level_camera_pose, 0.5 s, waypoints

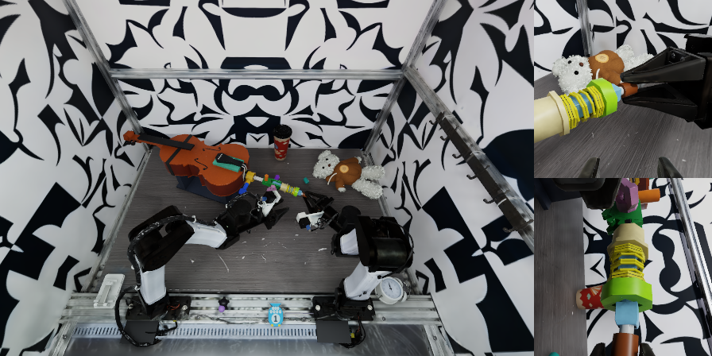R 161 742 491, -66 0 75, 10 -99 9, 18. L 70 741 448, 86 12 50, 50 1 -87, 35. Camera 897, 1 79 61, 100 -1 0
R540685373434500575510401509018 L517685362586512550550501413035

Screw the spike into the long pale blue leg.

R541684373434499576510401508000
